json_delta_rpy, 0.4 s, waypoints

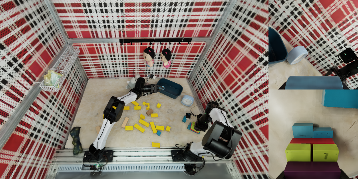R 188 -429 64, 0 0 -100, 87 -50 0, 59. L 448 -162 203, 6 -100 -4, -65 -7 76, 59. Camera -119 52 888, 63 0 -78, 0 -100 -1

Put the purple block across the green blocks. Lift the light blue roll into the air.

{"right": {"position": {"x": -0.4, "y": 0.2, "z": -1.2}, "grip": 0.57}, "left": {"grip": 0.52}}
